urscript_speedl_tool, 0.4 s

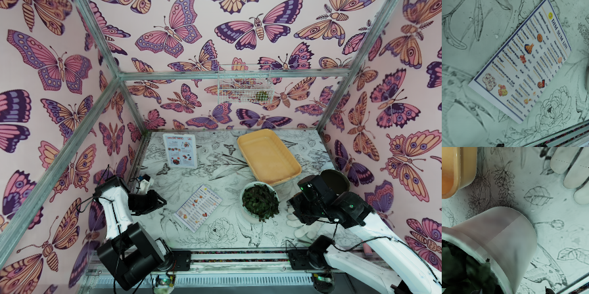R 269 696 271, -22 90 37, 46 43 -77, 40. L -253 731 300, 54 80 27, 79 -59 15, 25. Camera 880, -1 77 64, 100 1 0

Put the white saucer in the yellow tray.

speedl(in_tool([0.126, 0.029, 0.027, 0.00, 0.19, 0.44]), a=5) # right
rq_move(144) # right
speedl(in_tool([0.000, 0.000, 0.000, 0.00, 0.00, 0.00]), a=5) # left
rq_move(184) # left
